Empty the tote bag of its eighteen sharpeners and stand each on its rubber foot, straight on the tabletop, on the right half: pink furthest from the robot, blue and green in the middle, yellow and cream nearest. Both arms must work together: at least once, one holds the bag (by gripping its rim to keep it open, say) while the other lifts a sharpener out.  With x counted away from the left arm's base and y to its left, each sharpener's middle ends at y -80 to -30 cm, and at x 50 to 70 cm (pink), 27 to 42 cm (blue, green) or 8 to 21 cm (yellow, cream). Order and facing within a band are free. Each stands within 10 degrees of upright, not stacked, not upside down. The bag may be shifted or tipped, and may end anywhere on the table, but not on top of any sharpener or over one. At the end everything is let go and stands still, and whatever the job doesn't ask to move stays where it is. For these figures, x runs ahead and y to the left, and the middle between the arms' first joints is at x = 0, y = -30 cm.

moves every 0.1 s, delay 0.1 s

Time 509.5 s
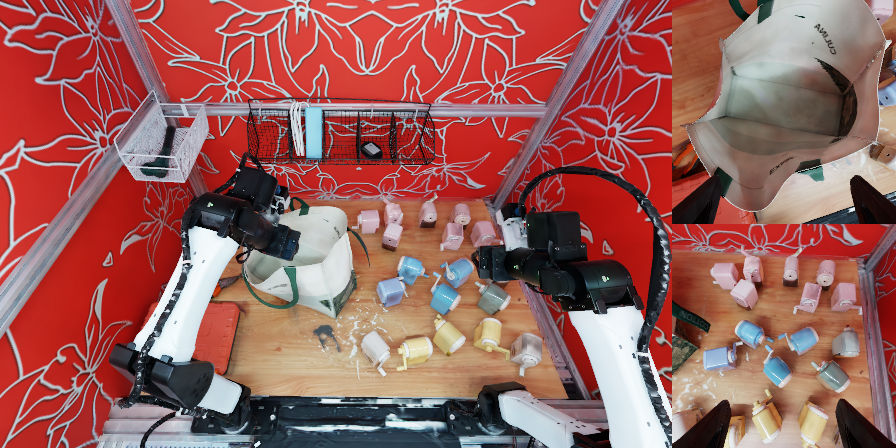C549 R579639348495573568600500507075 L459645359515589543595500468091

hold
hold
hold
hold
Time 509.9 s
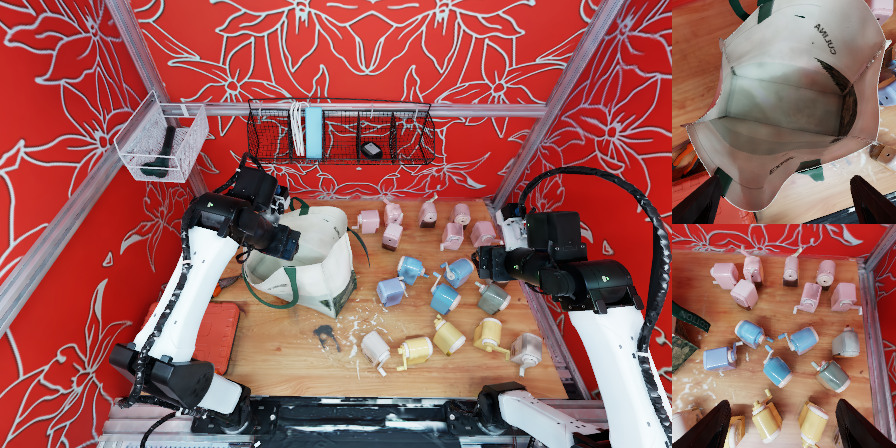C549 R579639348495573568600500507075 L459645359515589543595500468091

hold
hold
hold
hold
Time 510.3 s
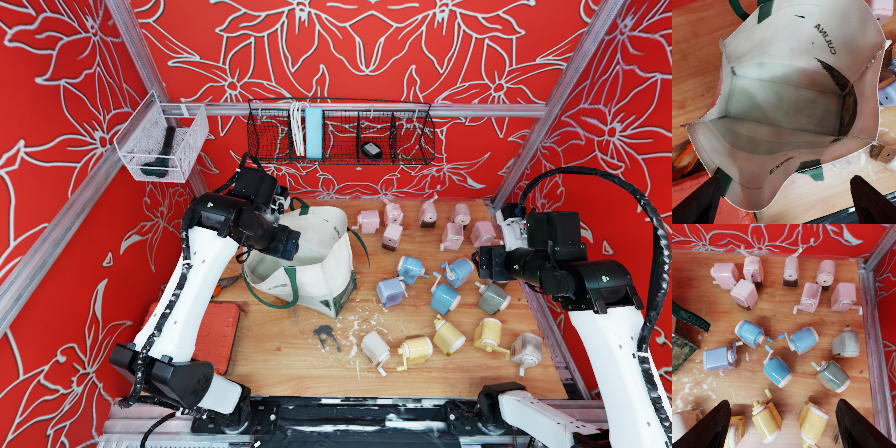C549 R579639348495573568600500507075 L459645359515589543595500468091

done
